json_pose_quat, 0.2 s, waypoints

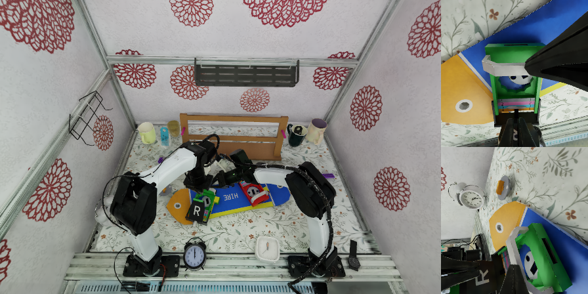R 302 94 85, -10 86 -50, 38 -43 -82, 0. L 254 134 116, -8 -5 -100, -29 -95 7, 6. Camera -140 60 876, 64 -1 -77, 0 -100 1
{"right": {"position": [0.302, 0.094, 0.085], "rotation": [0.499, -0.843, -0.196, -0.054], "gripper": 0.000}, "left": {"position": [0.254, 0.134, 0.116], "rotation": [0.032, 0.988, -0.147, -0.035], "gripper": 0.006}}

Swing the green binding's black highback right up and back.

{"right": {"rotation": [0.499, -0.842, -0.196, -0.053]}, "left": {"position": [0.247, 0.134, 0.106], "rotation": [0.055, 0.986, -0.147, -0.061], "gripper": 0.005}}
